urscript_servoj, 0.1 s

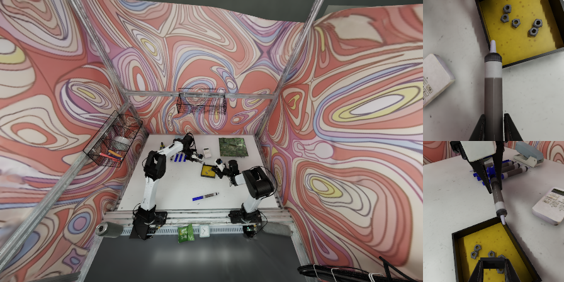R joints 16 97 25 42 -41 -16, 316 -103 72, 45 81 -38, 85 -52 -9, 24. L joints -24 130 105 -55 28 91, 402 34 61, -5 -49 -87, -89 42 -19, 18. Camera -135 -55 921, 66 -3 -75, -2 -100 3
servoj([0.2714, 1.6971, 0.4345, 0.7339, -0.7212, -0.2755]) # right
rq_move(189) # right
servoj([-0.4205, 2.2684, 1.8337, -0.9555, 0.4803, 1.5886]) # left
rq_move(204) # left

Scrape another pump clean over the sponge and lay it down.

servoj([0.2697, 1.6835, 0.4332, 0.7197, -0.7142, -0.2804]) # right
rq_move(255) # right
servoj([-0.4256, 2.2426, 1.8287, -0.9670, 0.4754, 1.5719]) # left
rq_move(255) # left
